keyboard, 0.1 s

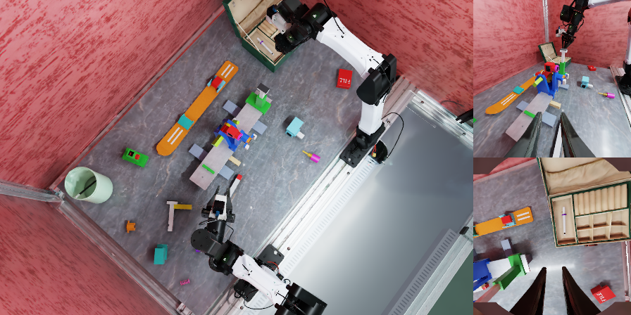R 153 1128 620, -28 94 17, 76 10 64, 21. L -37 1135 130, 18 15 97, 98 2 -18, 25. Camera 1323, 0 98 20, 100 0 0

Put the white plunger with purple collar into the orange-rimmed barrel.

R> a3 f10 w9 i1 l1 x1
